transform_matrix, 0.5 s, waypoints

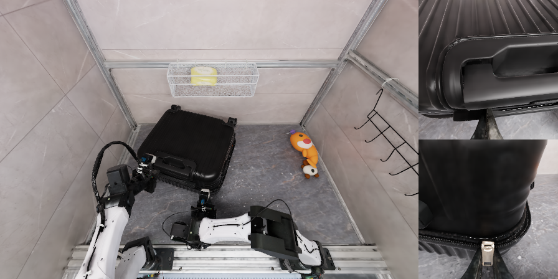R 220 76 92, 96 -15 -25, -15 -99 2, 14. L 293 292 172, 76 -36 -55, -42 -91 2, 0. Camera -48 63 802, 64 0 -77, 0 -100 0
right matrix: 0.249 -0.151 0.957 0.220 -0.020 -0.988 -0.151 0.076 0.968 0.019 -0.249 0.092; gripper: 0.014
left matrix: 0.503 -0.419 0.756 0.293 -0.218 -0.908 -0.358 0.292 0.837 0.015 -0.548 0.172; gripper: 0.000

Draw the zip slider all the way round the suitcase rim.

right matrix: 0.251 -0.150 0.956 0.226 -0.018 -0.989 -0.150 0.080 0.968 0.020 -0.251 0.090; gripper: 0.013
left matrix: 0.491 -0.422 0.762 0.293 -0.222 -0.906 -0.360 0.293 0.843 0.008 -0.539 0.172
